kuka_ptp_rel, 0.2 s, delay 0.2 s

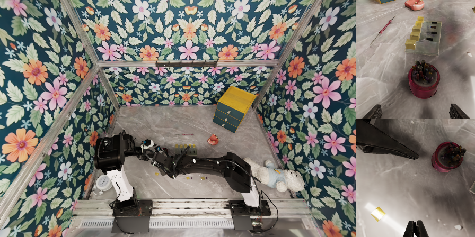R joints 72 119 90 -35 19 32, 211 147 77, 42 29 -86, 57 -82 1, 4. L joints 12 112 49 -23 69 89, 317 215 45, 22 -90 -38, -98 -22 -4, 70. Camera -113 62 906, 63 0 -78, 0 -100 -1

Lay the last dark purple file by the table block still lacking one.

R: PTP_REL {A1 1.45, A2 2.90, A3 2.82, A4 -2.01, A5 1.28, A6 4.30}
R: GRIP(0.0)
L: PTP_REL {A1 -0.07, A2 0.10, A3 0.20, A4 -0.31, A5 -0.04, A6 0.23}
L: GRIP(70.4)
